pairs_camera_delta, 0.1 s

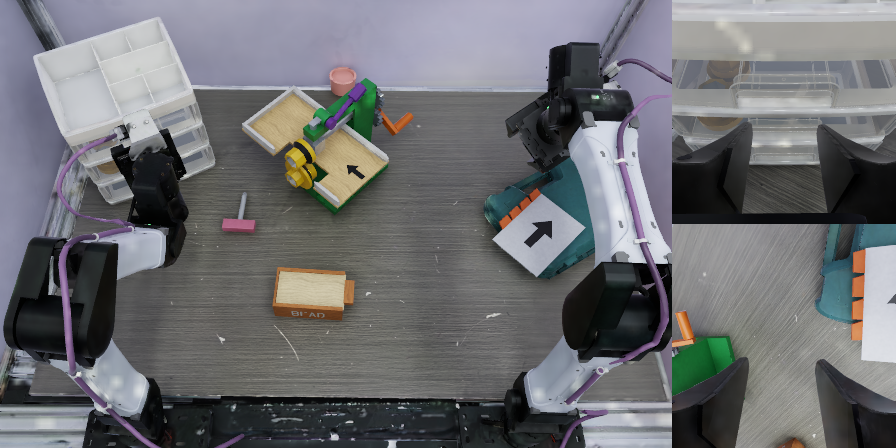R 317 -132 928, 18 -6 98, 56 83 -5, 50. L -344 -132 1012, -44 -72 53, 90 -38 22, 48. Camera 980, 0 -49 -87

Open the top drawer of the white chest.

R: position x=+0 y=+0 z=+0 rotation rx=+0.0 ry=+0.0 rz=+0.0 | L: position x=-2 y=-3 z=+2 rotation rx=+0.3 ry=+0.0 rz=-0.2 grip=+1
